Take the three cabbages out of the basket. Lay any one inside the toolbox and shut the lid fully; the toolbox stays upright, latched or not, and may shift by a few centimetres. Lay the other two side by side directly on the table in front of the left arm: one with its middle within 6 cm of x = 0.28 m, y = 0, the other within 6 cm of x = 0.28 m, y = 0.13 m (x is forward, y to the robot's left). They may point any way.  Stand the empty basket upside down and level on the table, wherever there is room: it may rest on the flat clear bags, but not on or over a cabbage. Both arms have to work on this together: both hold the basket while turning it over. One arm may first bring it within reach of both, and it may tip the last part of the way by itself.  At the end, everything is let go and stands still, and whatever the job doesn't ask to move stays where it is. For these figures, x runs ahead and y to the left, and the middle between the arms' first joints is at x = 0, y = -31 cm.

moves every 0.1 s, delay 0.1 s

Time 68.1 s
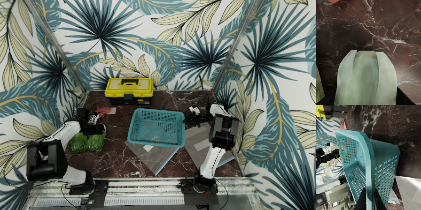C551 R539695369414551508551586495013 L398709358512594532599487502076

L504503495498502498517
L503503495497502499505
L503503495497501499500
L502503495
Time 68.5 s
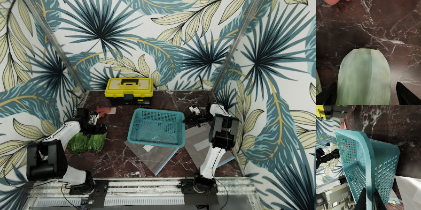C551 R539695369414551508551586495013 L399710358513594531599486501093

L501502496
L501501497
hold
hold
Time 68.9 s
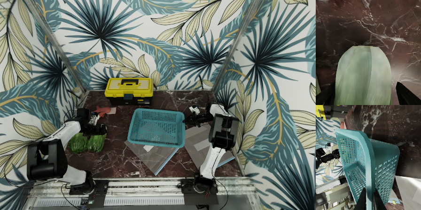C551 R539695369414551508551586495013 L399710357514595529599485501093

hold
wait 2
L499494500
L498487499
L496472497
